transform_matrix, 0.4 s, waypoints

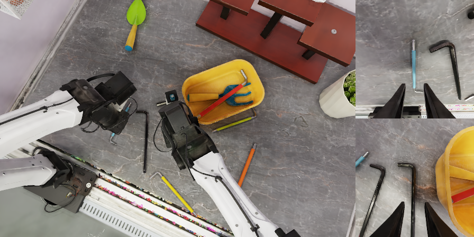R 277 47 53, 34 30 -89, 66 -75 0, 40. L 206 224 46, 0 0 -100, -3 -100 0, 38. Camera 161 -3 752, 19 8 -98, 42 -91 1
right matrix: 0.669 0.663 0.335 0.277 0.591 -0.748 0.300 0.047 0.450 -0.003 -0.893 0.053; gripper: 0.040
left matrix: 1.000 -0.031 -0.001 0.206 -0.031 -1.000 -0.002 0.224 0.000 0.002 -1.000 0.046; gripper: 0.038

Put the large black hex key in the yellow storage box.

right matrix: 0.670 0.664 0.331 0.277 0.595 -0.748 0.295 0.047 0.444 -0.001 -0.896 0.053; gripper: 0.041
left matrix: 0.775 -0.631 -0.014 0.196 -0.631 -0.775 0.015 0.239 -0.020 -0.003 -1.000 0.073; gripper: 0.039
